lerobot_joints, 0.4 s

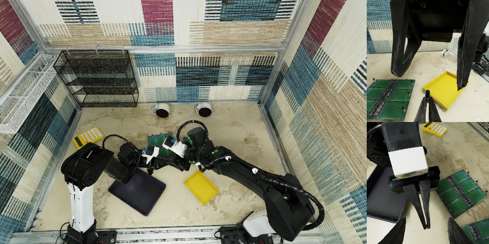R joints 37 80 52 -13 -25 -24, 274 -19 164, 29 75 -60, 94 -34 3, 55. L joints -27 119 39 79 69 2, 277 -6 114, -9 -100 0, -100 9 -2, 3. Camera -127 -61 884, 63 -1 -77, -3 -100 -1
{"right_j1.pos": 36.8, "right_j2.pos": 80.5, "right_j3.pos": 52.4, "right_j4.pos": -13.5, "right_j5.pos": -25.4, "right_j6.pos": -23.6, "right_grip.pos": 59, "left_j1.pos": -26.7, "left_j2.pos": 118.9, "left_j3.pos": 39.2, "left_j4.pos": 79.3, "left_j5.pos": 68.6, "left_j6.pos": 2.0, "left_grip.pos": 3}

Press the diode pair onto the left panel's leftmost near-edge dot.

{"right_j1.pos": 36.6, "right_j2.pos": 83.2, "right_j3.pos": 53.1, "right_j4.pos": -15.3, "right_j5.pos": -25.8, "right_j6.pos": -24.6, "right_grip.pos": 53, "left_j1.pos": -26.7, "left_j2.pos": 119.6, "left_j3.pos": 39.3, "left_j4.pos": 80.1, "left_j5.pos": 69.1, "left_j6.pos": 0.3, "left_grip.pos": 0}
